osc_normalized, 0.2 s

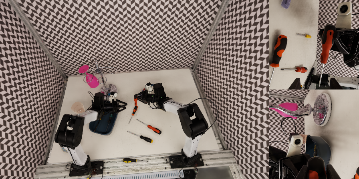R 408 -32 131, 34 87 -35, 0 -38 -93, 25. L 350 54 122, 13 -96 -25, 4 -25 97, 43. Camera -93 -8 993, 55 -1 -84, -7 -100 -3

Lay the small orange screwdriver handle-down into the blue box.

[0.000, 0.002, 0.002, 0.000, 0.000, 0.000, 1.00, 0.011, -0.039, 0.001, -0.047, 0.003, -0.012, 0.06]
